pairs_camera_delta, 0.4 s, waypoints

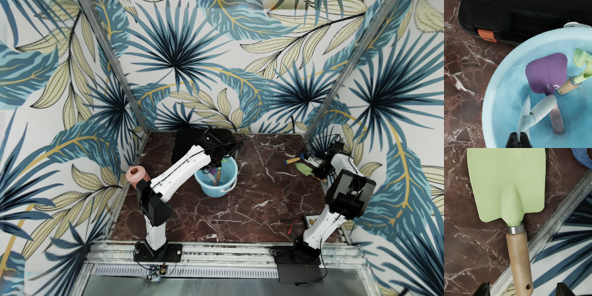R 547 138 940, 20 41 89, 72 -68 16, 51. L -77 69 761, -28 22 93, 95 -6 30, 2. Camera 886, 3 -62 -78

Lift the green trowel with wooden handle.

R: position x=+11 y=+19 z=+45 rotation rx=+0.2 ry=-1.6 rz=-1.9 grip=+1 | L: position x=-4 y=+32 z=+26 rotation rx=-0.1 ry=+0.7 rz=-0.3 grip=-2
